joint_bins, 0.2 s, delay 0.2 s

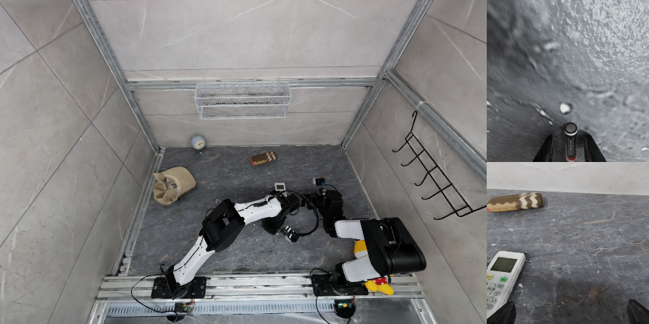R joints 4 87 20 42 -4 -1, 373 -265 85, 89 14 -44, 15 -99 -1, 96. L joints -59 133 104 -64 -1 72, 224 -70 17, -2 4 -100, -76 65 4, 29. Camera -105 55 907, 63 0 -78, -1 -100 -1

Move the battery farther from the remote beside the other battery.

128 128 128 128 128 128 255 128 128 125 132 128 129 80
